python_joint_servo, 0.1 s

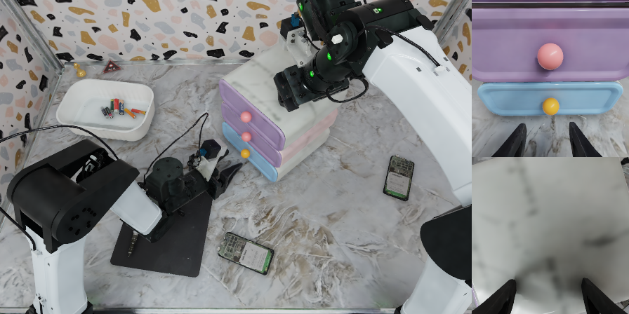R joints 25 111 117 -71 0 -1, 410 -110 242, 38 19 -91, 44 -90 0, 66. L joints -32 122 34 76 16 4, 363 26 56, 66 -72 -20, -74 -67 0, 45. Camera 7 -5 697, 50 3 -87, 3 -100 -2
right.servo_j([0.441, 1.945, 2.048, -1.241, -0.005, -0.011])
right.gripper.move(0.066)
left.servo_j([-0.556, 2.137, 0.586, 1.323, 0.282, 0.073])
left.gripper.move(0.045)

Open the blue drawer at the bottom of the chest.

right.servo_j([0.441, 1.952, 2.045, -1.248, -0.003, -0.012])
left.servo_j([-0.584, 2.183, 0.688, 1.215, 0.254, 0.071])
left.gripper.move(0.044)
